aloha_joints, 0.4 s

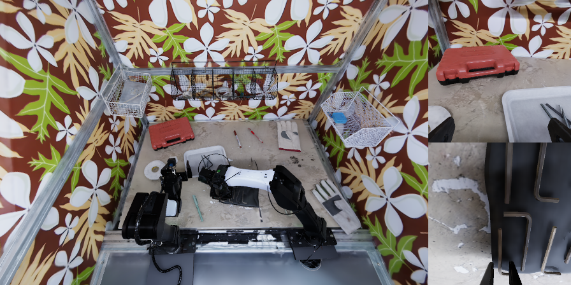R joints 63 130 102 -62 -1 72, 196 78 24, -1 -1 -100, -18 -98 1, 13. L joints -5 85 8 67 -6 -3, 345 290 125, 98 1 -18, 2 -100 3, 94. Camera -118 114 892, 61 -1 -79, -5 -100 -2
[-0.079, 1.479, 0.140, 1.171, -0.108, -0.048, 1.00, 1.093, 2.265, 1.772, -1.082, -0.011, 1.263, 0.14]

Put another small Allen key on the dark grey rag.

[-0.079, 1.479, 0.140, 1.171, -0.108, -0.048, 1.00, 0.992, 2.108, 1.720, -1.088, 0.001, 1.121, 0.13]
